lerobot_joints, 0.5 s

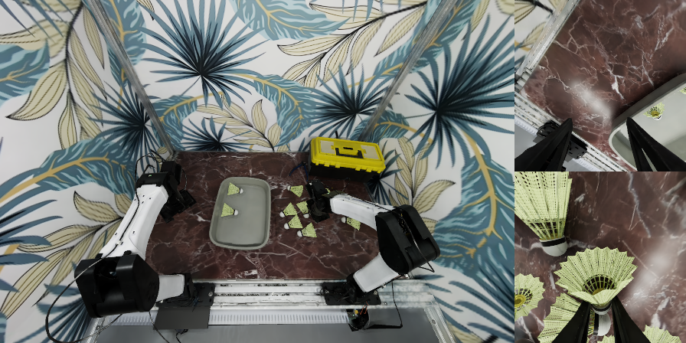R joints 19 97 52 -31 13 89, 320 -231 24, 28 -12 -95, -92 -32 -23, 28. L joints 5 81 70 -72 -6 -39, 261 344 159, 12 11 -99, 70 -72 0, 73. Camera -43 58 798, 62 -2 -78, -1 -100 2
{"right_j1.pos": 18.9, "right_j2.pos": 97.1, "right_j3.pos": 52.3, "right_j4.pos": -31.0, "right_j5.pos": 12.6, "right_j6.pos": 89.1, "right_grip.pos": 30, "left_j1.pos": 4.8, "left_j2.pos": 81.0, "left_j3.pos": 70.5, "left_j4.pos": -71.8, "left_j5.pos": -5.5, "left_j6.pos": -39.0, "left_grip.pos": 77}

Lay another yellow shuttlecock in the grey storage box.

{"right_j1.pos": 18.7, "right_j2.pos": 95.3, "right_j3.pos": 55.1, "right_j4.pos": -35.8, "right_j5.pos": 11.7, "right_j6.pos": 87.2, "right_grip.pos": 13, "left_j1.pos": 4.8, "left_j2.pos": 81.0, "left_j3.pos": 70.5, "left_j4.pos": -71.8, "left_j5.pos": -5.5, "left_j6.pos": -39.0, "left_grip.pos": 78}
